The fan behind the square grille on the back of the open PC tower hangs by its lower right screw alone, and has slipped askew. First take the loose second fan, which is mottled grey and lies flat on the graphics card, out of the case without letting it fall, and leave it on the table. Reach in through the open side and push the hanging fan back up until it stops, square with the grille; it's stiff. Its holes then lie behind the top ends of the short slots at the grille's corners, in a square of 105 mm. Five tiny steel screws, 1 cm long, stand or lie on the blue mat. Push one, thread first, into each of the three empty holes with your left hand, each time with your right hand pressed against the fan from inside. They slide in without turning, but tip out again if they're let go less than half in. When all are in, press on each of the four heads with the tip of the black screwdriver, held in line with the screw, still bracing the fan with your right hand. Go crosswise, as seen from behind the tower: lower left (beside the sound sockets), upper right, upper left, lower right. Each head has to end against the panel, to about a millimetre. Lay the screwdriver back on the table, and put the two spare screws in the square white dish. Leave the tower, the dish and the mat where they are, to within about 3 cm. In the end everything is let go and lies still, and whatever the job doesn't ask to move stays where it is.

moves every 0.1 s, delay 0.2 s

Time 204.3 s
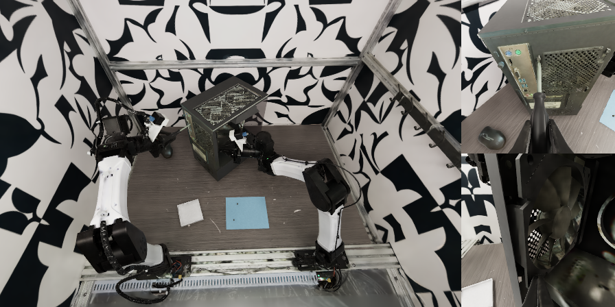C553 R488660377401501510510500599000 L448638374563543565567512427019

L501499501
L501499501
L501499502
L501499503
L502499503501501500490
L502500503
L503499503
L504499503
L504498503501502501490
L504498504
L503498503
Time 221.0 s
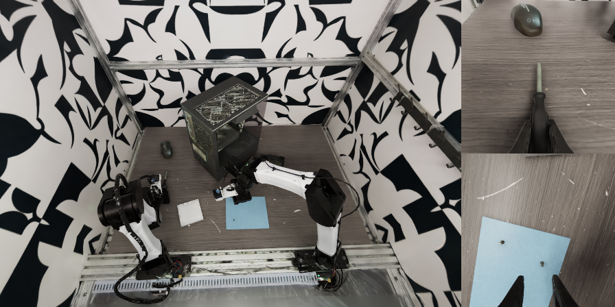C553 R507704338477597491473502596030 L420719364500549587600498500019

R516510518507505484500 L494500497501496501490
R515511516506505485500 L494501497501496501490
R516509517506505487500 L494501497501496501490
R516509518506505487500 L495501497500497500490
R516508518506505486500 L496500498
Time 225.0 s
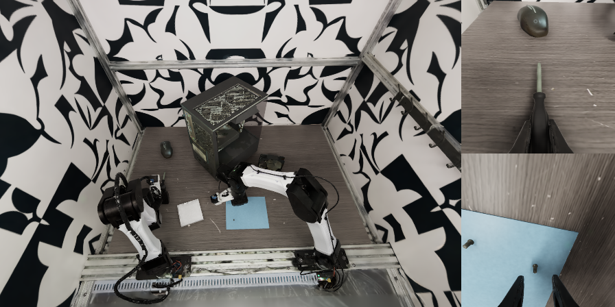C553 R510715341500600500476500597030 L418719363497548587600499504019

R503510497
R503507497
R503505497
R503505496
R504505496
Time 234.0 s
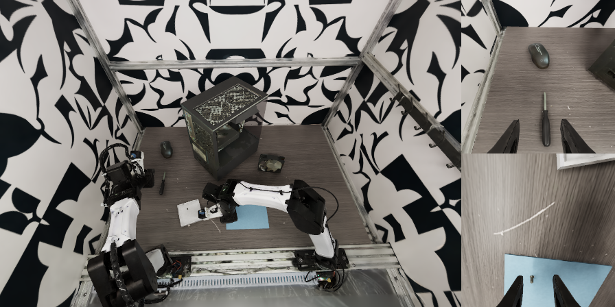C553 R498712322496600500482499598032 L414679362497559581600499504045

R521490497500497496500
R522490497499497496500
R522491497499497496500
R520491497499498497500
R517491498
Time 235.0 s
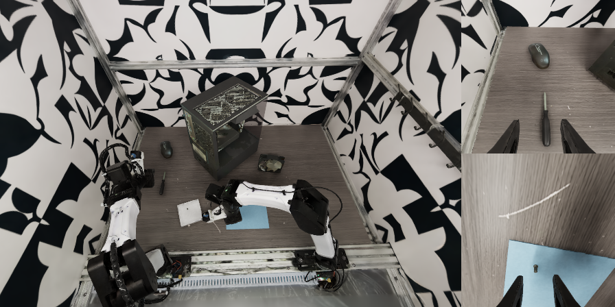C553 R503712322500600500476500597032 L414679362497559581600499504045

R507495499
R504500499
R502503499
R501503499
R500502500
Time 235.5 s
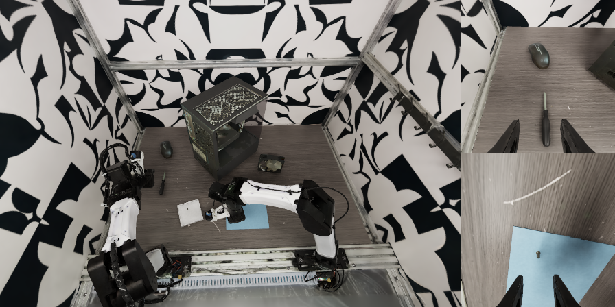C553 R506709321501600500476500597032 L414679362497559581600499504045

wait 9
R499505500
R499510500
R499515500
R500520500
R500521500
R500517500
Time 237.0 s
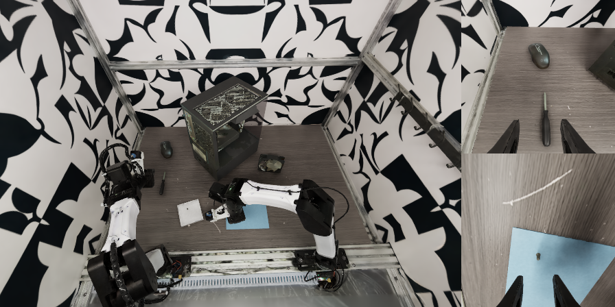C553 R506710321500600500476500597032 L414679362497559581600499504045

R499515500
R500514500
R500516500
R501517500
R501516500
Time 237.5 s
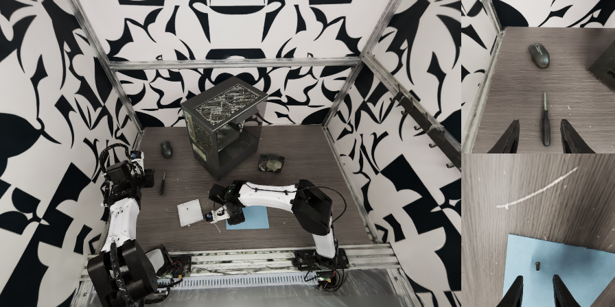C553 R505714322500600500476500597032 L414679362497559581600499504045

R501513499
R501510499
R501508499
R502508499
R502508499
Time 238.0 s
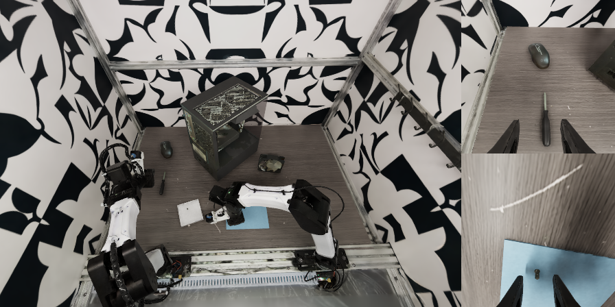C553 R505717322500600500476500597032 L414679362497559581600499504045

R502508499
R502507499
R502504499
hold
hold
hold
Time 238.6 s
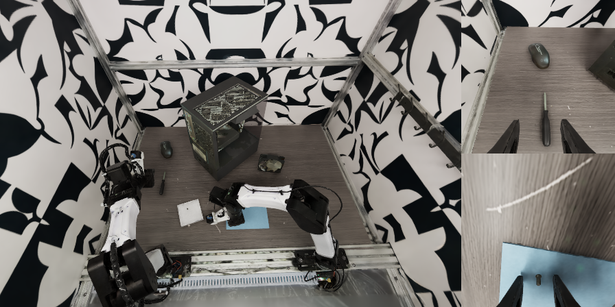C553 R506719322501600499476501597032 L414679362497559581600499504045

hold
R500499500500500501468
R500499500500500501468
R500499500500500501487
hold
hold
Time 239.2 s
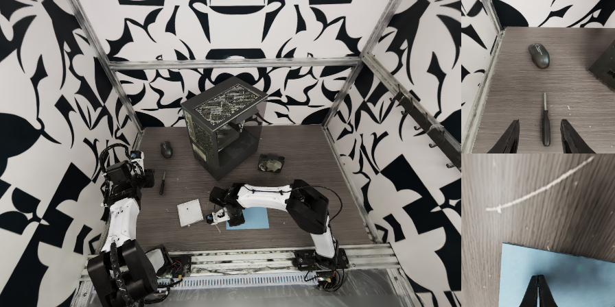C553 R506719321501600500476501597003 L414679362497559581600499504045

hold
R500488500
R500477500
R488466501500504503497
R474454502501508507497
R457459504502512512497
R451471502501515513497
R458485498499514511497
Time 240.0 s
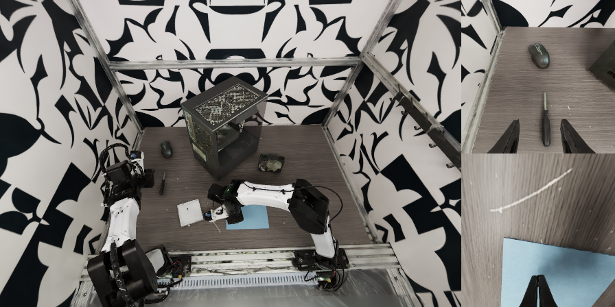C553 R503713323499600500480499598003 L414679362497559581600499504045

R455496495498515510497
R452502495497516510497
R452501497498515511497
R448497498499515513497
R445494499499516514497
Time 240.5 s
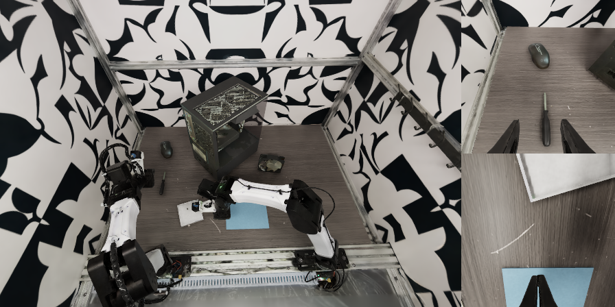C553 R489709325488599503497496600003 L414679362497559581600499504045

R447494499499515514497
R445496499499515514497
R445496499499516514497
R447496499500515514497
R452501499500514513497
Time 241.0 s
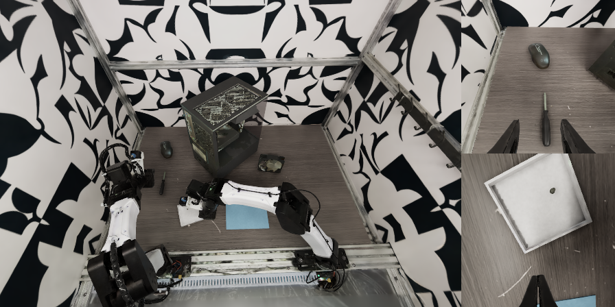C553 R474709327477597507515497599003 L414679362497559581600499504045

R459505499500512511497
R462507501501511510497
R467505502502509509497
R474504500502506508497
R478503499502504508497
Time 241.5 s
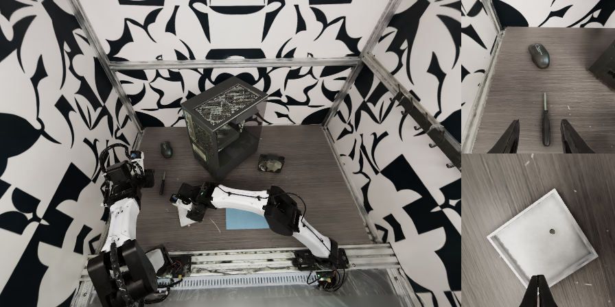C553 R462713327470595510529500596003 L414679362497559581600499504045

R480503499502502507497
R484506498502501505497
R487509497501501504497
R489512496501501503497
R489513496501501503497
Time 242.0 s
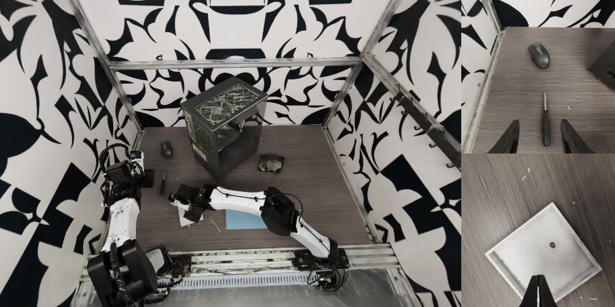C553 R458714328466593511532500595003 L414679362497559581600499504045

R489511497501501503497
R488507497501501503497
R489504497501501503497
R489503497501501503497
R489502497501501503497
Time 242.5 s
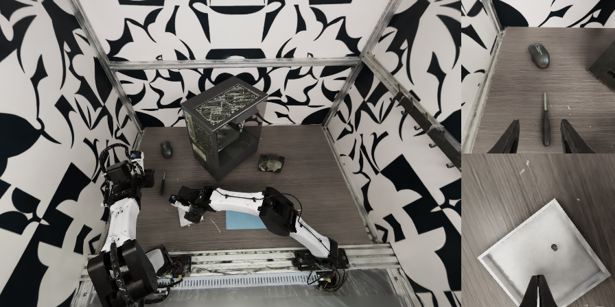C553 R459717328466593511532500595003 L414679362497559581600499504045

R489502497501501503497
R490502497
R492500498
R494496500
R495496501
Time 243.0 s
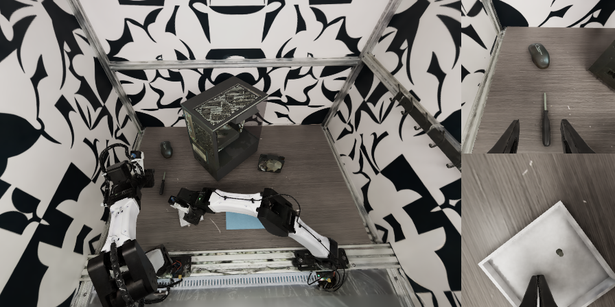C553 R457719327465593512532500595003 L414679362497559581600499504045

R497496502
R498497501
R499498501
hold
hold
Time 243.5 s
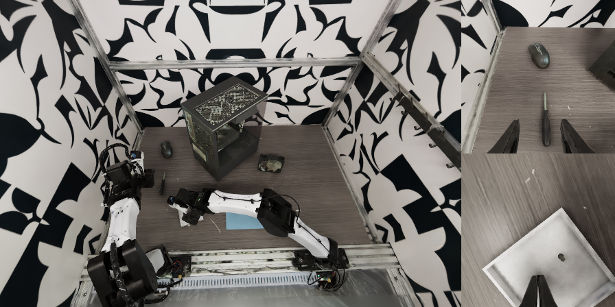C553 R456718327464592512533500595003 L414679362497559581600499504045

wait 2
R502501500
R502501500500500499514
R502501500500500499513
R502501500500500499510
hold
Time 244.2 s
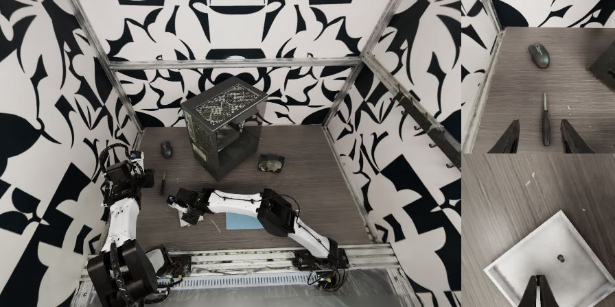C553 R455718327463592513533500595010 L414679362497559581600499504045

hold
hold
R501489500
R501477500
R511460502
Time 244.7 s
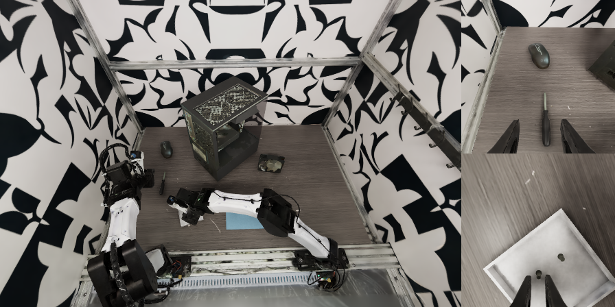C553 R456718327464592512533500595015 L414679362497559581600499504045

R522448503
R542442504
R554433508
R555436511501500504500
R549445511501499505500
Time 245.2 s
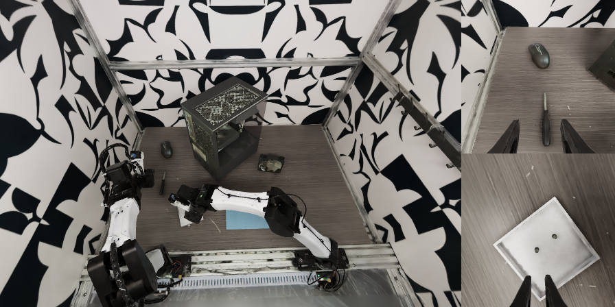C553 R463708326467594512533500595015 L414679362497559581600499504045

R536462505500498503500
R529475500499497501500
R517484497499497501500
R512489496499498501500
R508489496499498502500
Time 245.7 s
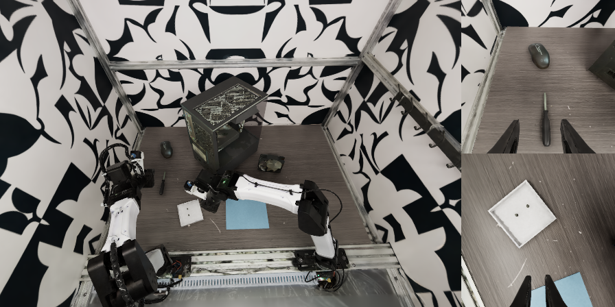C553 R478693331465593514534498594015 L414679362497559581600499504045

R506487497499498503500
R506487497499499503500
R505486497499499503500
R504487499500499503500
R502491500
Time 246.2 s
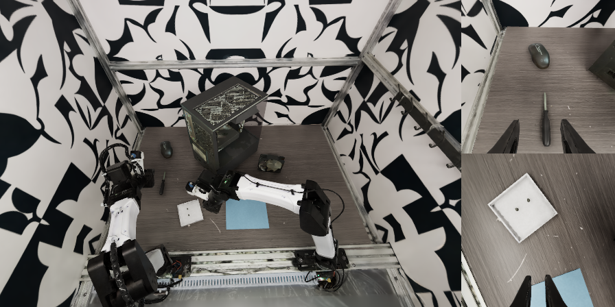C553 R479693330466593513533499594015 L414679362497559581600499504045

R501498499
R500503500
R499504500
R499503500
R499502500
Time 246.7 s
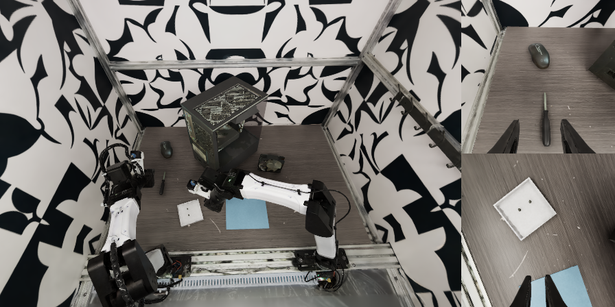C553 R480689330463592513532500595015 L414679362497559581600499504045

R499502500
R499502500
R499502500
R499502500
R499502500
R499502500
R499502500
R499502500
R499502500
R499502500
R499502500
R500502500
R500502500
R500502501
R500502501
R500502500
R500502500
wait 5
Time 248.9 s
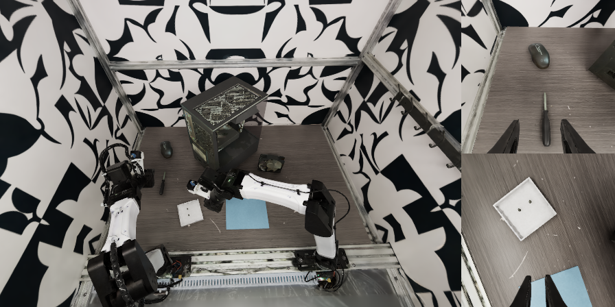C553 R480690330463592512532500595015 L414679362497559581600499504045

done
